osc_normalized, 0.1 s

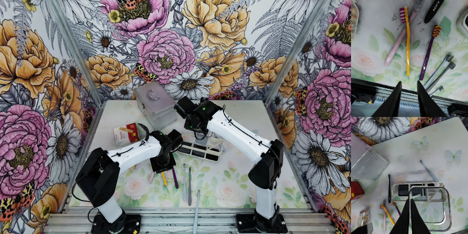R 359 -48 236, 54 -14 -83, -32 -95 -5, 5. L 210 111 89, -1 0 -100, 31 -95 -1, 30. Camera -140 55 883, 65 0 -76, 0 -100 0

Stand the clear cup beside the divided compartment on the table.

[-0.015, -0.094, 0.002, -0.009, 0.015, -0.015, 1.00, 0.000, 0.000, 0.000, 0.000, 0.000, 0.000, 0.32]
